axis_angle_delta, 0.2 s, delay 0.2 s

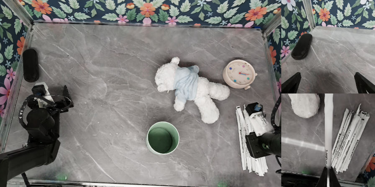R 211 -355 142, 16 -2 -99, 27 -96 6, 6. L 374 353 90, 92 26 -29, 25 -97 -6, 96. Camera 156 0 762, 31 2 -95, 4 -100 -1

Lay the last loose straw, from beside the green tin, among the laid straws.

right position: 0.7 -5.0 -8.7; rotation: 0.16 0.44 -0.88 17.6; gripper: 0.4
left position: 0.0 0.0 0.0
